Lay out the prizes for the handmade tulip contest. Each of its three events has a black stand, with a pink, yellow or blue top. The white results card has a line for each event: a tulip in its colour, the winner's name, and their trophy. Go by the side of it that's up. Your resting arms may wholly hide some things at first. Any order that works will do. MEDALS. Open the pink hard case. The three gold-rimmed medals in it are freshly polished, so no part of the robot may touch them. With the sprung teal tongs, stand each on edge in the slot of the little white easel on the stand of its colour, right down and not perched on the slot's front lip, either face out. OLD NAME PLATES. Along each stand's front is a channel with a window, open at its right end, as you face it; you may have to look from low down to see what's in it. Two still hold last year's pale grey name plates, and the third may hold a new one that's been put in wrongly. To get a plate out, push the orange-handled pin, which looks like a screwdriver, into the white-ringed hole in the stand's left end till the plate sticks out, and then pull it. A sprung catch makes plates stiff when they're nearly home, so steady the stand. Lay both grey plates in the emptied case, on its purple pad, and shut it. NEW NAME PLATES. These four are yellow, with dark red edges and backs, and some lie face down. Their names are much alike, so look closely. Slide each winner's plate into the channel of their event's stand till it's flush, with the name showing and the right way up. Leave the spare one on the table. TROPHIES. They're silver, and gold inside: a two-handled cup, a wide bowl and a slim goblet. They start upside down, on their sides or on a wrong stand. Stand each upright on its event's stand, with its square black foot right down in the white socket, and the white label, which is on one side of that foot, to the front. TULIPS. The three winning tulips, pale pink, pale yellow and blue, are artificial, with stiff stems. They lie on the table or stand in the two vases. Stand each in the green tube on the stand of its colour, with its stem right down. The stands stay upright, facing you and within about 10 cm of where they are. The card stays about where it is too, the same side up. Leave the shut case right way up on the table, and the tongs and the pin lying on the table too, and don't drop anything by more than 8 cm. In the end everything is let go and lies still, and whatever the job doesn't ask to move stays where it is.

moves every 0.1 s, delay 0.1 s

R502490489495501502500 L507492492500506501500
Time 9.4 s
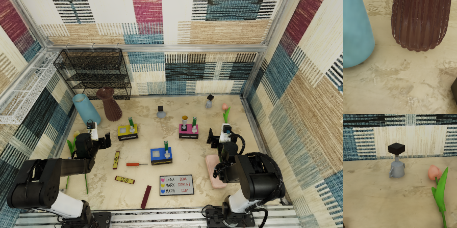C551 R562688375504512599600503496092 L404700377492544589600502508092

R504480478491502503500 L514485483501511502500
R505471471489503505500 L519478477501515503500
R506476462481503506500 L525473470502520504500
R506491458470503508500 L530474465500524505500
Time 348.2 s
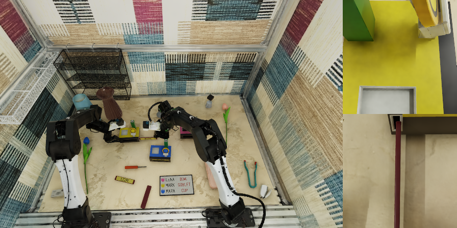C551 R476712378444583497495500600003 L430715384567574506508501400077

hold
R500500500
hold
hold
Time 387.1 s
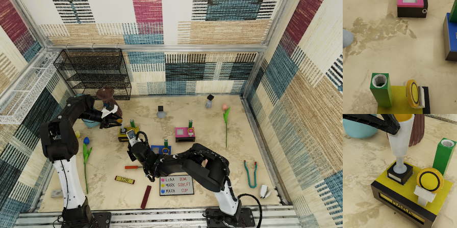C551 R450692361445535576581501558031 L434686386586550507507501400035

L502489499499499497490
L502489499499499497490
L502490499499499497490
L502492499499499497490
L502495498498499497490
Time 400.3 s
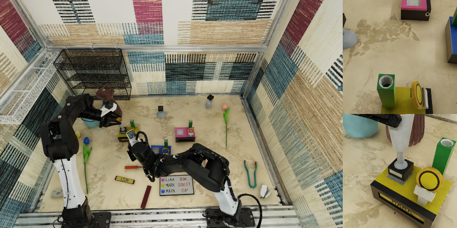C551 R450692361445535576581501558031 L433685388587549508509499400035

L500502499
L500502499
L500501498501500500490
L500499497503500501490
L499500495504500501490
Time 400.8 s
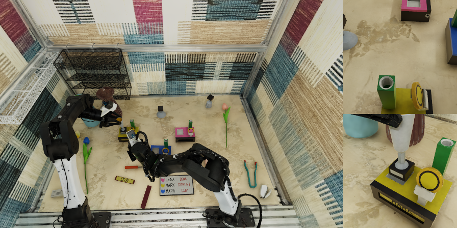C551 R450692361445535576581501558031 L433685388587548508510499400035

L498501494505500502490
L499502494506500503490
L499503494505500503490
L500503494504501504490
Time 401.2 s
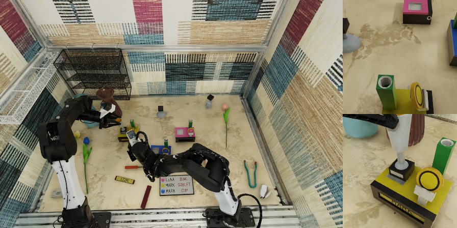C551 R450692361445535576581501558031 L433685387588545511511504401035

L500503495503501504490
L500504495502501504490
L500504494501501504490
L500504494501501504490
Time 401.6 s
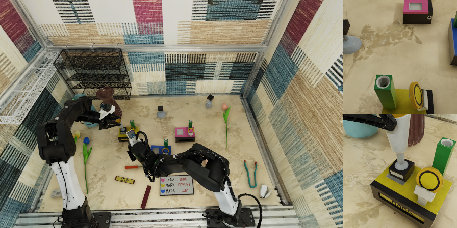C551 R450692361445535576581501558031 L433685386588545512511506401035

L500505494500501504490
L500505494500501504490
L500506495500501504490
L500507495500501504490
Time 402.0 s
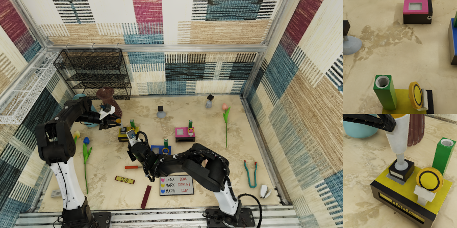C551 R450692361445535576581501558031 L433685386588545513511507401035

L500507495499501504490
L500507495499501505490
L500507495499501505490
L500507495499501505490
L500507495499501505490
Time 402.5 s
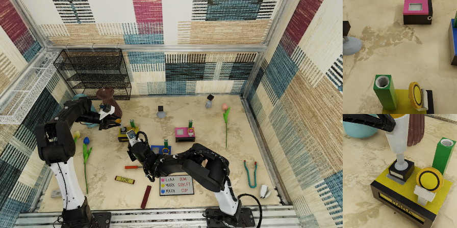C551 R450692361445535576581501558031 L433685386589544513511507401035

L500507495499501505490
L500507496498500505490
L500506497498500504490
L500506497498500503490
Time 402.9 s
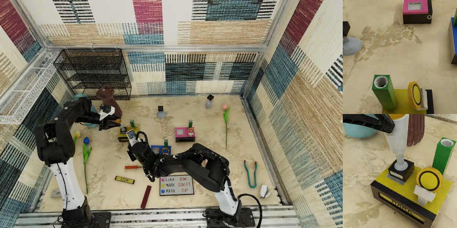C551 R450692361445535576581501558031 L433685385588545513510509401035

L499505497497500503490
L499505498497500502490
L499505498497500502490
L499505498497500502490
L499505498497500502490
L499505498497500502490
L499505498497500502490
L499505498497500502490
L499505498497500502490
L499503497497500502490
L499502497497500502490
L499500497497500502490
L499498496497500502490
L499498496497500502490
L499498496497500502490
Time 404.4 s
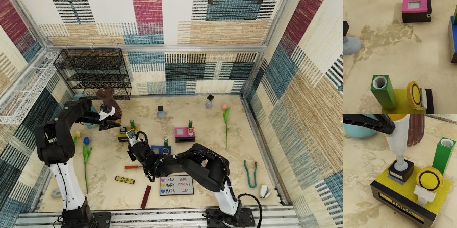C551 R450692361445535576581501558031 L433685385588546513510510401035

L499498496497500502490
L498499496497499501490
L498499495497499501490
L498499495496499501490
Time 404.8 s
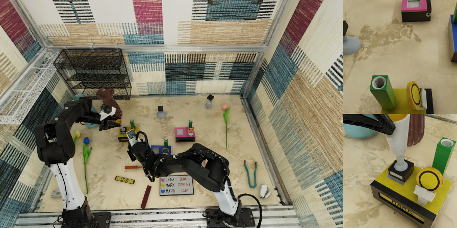C551 R450692361445535576581501558031 L434685385587547513509510401035

L498499495496499501490
L498499496496499501490
L498500496496499501490
L498501496496499501490
L498502497496499501490
L498503497496499501490
L498505497496499501490
L498506498496499501490
L498506498496499501490
L498506498496499501490
L498506498496499501490
L498506498496499501490
L498506498497499501490
L498506498497499501490
L498506498497499501490
L498505498497499500490
L498505498497499500490
L498505498497499501490
L499505498497499501490
L499505498497499500490
L498505498497499501490
L498503497497499501490
L498501495497499500490
L498500494497499500490
L499499493497499501490
L499499493497500500490
L499499493
L500497494
